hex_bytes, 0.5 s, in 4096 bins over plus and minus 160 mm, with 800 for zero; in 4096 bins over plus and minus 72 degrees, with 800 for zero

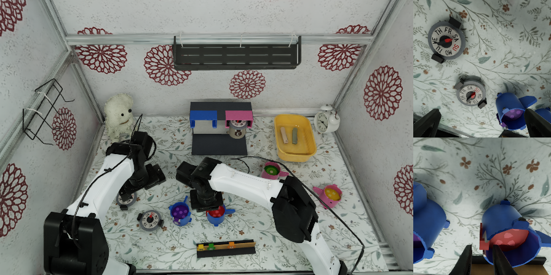R 0 824 362, 1 100 2, 99 -2 13, 27. L -210 754 401, -3 99 12, 87 -4 50, 94. Camera 897, 0 77 64, 100 0 0

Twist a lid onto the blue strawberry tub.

7FAAD55F595EAC75369BD6466D4B1A84778A5ED008
